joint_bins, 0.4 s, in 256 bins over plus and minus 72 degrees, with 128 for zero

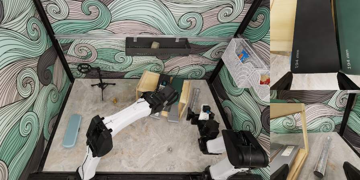R joints -2 92 12 74 0 -1, 371 -320 138, 99 -5 -11, -4 -100 2, 95. L joints -54 117 114 -50 -25 -28, 366 -76 226, 65 -19 -74, -30 -95 -2, 81. Camera -121 67 899, 64 -1 -76, 0 -100 1

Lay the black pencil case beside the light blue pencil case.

128 128 128 128 128 128 254 129 132 135 125 129 128 213
